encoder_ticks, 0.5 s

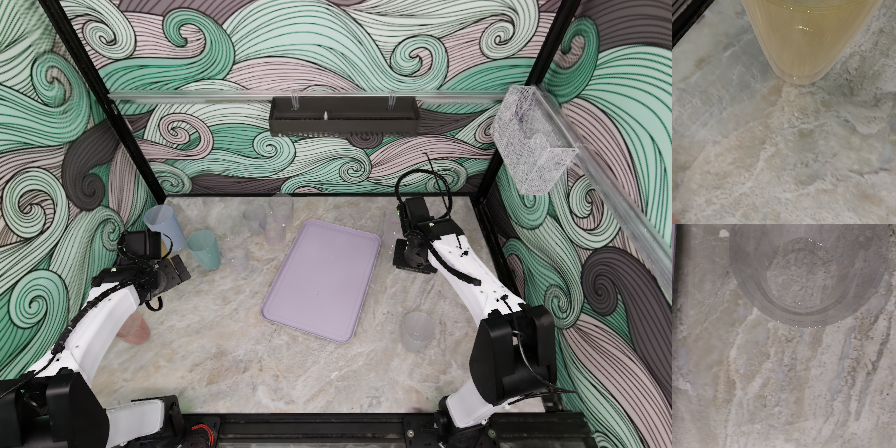R joints 14 91 76 -55 9 25, 355 -246 153, 38 -7 -92, -22 -97 -2, 37. L joints 7 72 52 -38 -17 -26, 307 387 145, 48 35 -81, 60 -80 1, 96. Camera -129 -58 877, 65 0 -76, 0 -100 -1
2204,3084,2909,1427,2151,2334,37,2127,2868,2645,1612,1855,1747,96

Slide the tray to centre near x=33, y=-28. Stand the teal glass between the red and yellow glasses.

2313,3196,2992,1361,2159,2492,36,1980,3061,2867,1490,1740,1526,97
